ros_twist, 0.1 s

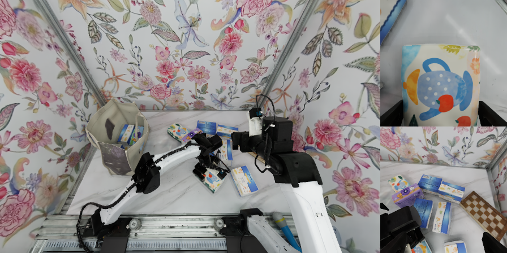R 273 -278 336, 80 8 -60, 9 -100 0, 94. L 227 -158 56, -25 -24 -94, -71 70 1, 94. Camera -59 -61 793, 64 0 -77, 0 -100 0

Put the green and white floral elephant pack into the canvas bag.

right_twist: {linear: {x: 0.000, y: 0.000, z: 0.000}, angular: {x: 0.00, y: 0.00, z: 0.00}}
right_gripper: {position: 0.095}
left_twist: {linear: {x: -0.009, y: 0.002, z: -0.022}, angular: {x: 0.06, y: 0.02, z: -0.05}}
left_gripper: {position: 0.095}
